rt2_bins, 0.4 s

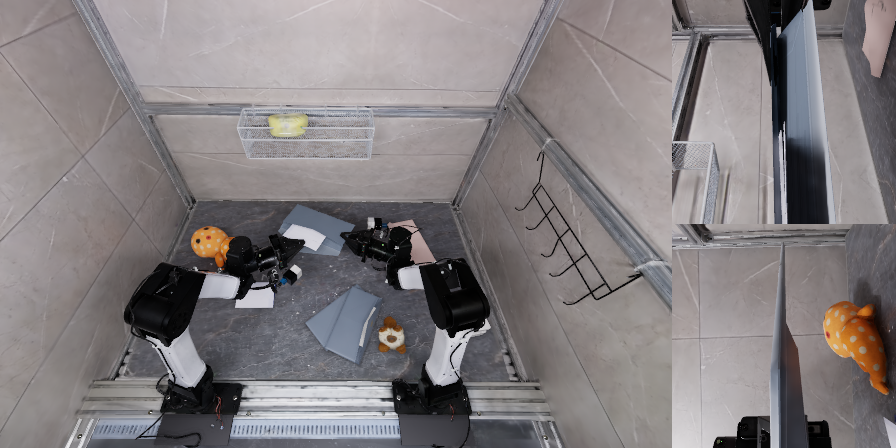R 415 -75 185, 46 89 -2, -4 -1 -100, 5. L 386 61 183, 46 -89 -2, -3 1 -100, 1. Camera -141 -40 894, 65 -1 -76, 0 -100 1

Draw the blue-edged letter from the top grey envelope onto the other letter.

0 128 129 128 128 128 128 255 97 144 130 131 135 127 254
